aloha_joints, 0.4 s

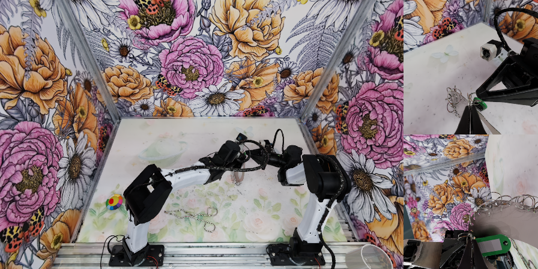R joints -2 114 40 76 -73 106, 378 -155 149, 32 95 0, -20 7 -98, 1. L joints -51 110 75 6 -9 -6, 367 -115 162, 66 -58 -48, -65 -76 1, 3. Camera -138 58 886, 65 0 -76, 0 -100 0
[-0.895, 1.925, 1.316, 0.109, -0.152, -0.109, 0.03, -0.035, 1.987, 0.694, 1.334, -1.268, 1.843, 0.01]

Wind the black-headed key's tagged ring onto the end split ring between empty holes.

[-0.894, 1.965, 1.313, 0.066, -0.155, -0.117, 0.00, -0.035, 1.985, 0.693, 1.341, -1.253, 1.842, 0.00]
